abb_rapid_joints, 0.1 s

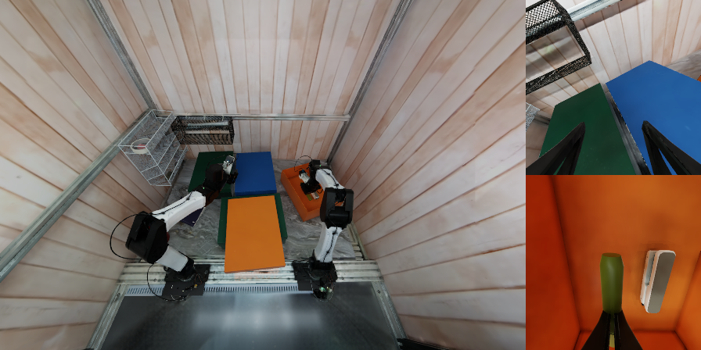R joints -4 114 90 -57 -4 -24, 412 -326 69, 15 6 -99, 33 -94 0, 6. L joints -25 90 63 9 -14 14, 461 127 241, 93 -18 -31, -28 -91 -32, 73. Camera -118 -50 874, 64 -1 -77, -1 -100 0
T_ROB_R: MoveAbsJ [-4.0,114.0,90.2,-57.3,-4.0,-24.4], vmax, fine, tool0;
T_ROB_R: g_MoveTo 6.0;
T_ROB_L: MoveAbsJ [-25.3,90.0,62.6,8.6,-13.7,14.4], vmax, fine, tool0;
T_ROB_L: g_MoveTo 73.3;

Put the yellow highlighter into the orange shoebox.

T_ROB_R: MoveAbsJ [-3.4,117.6,86.7,-52.2,-2.7,-23.5], vmax, fine, tool0;
T_ROB_R: g_MoveTo 0.0;
T_ROB_L: MoveAbsJ [-24.8,96.5,71.6,-1.9,-15.4,-0.1], vmax, fine, tool0;
T_ROB_L: g_MoveTo 73.4;
